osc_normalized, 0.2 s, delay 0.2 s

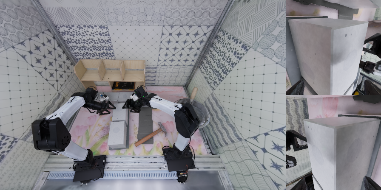R 303 38 172, 2 78 -63, 0 -63 -78, 75. L 305 161 173, -2 -73 -68, 0 -68 73, 78. Camera -75 -44 804, 63 -6 -78, -10 -100 0

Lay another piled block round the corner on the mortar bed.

[-0.001, 0.032, -0.019, 0.004, 0.000, 0.002, -0.69, -0.003, -0.029, -0.029, 0.000, 0.000, 0.000, -0.78]
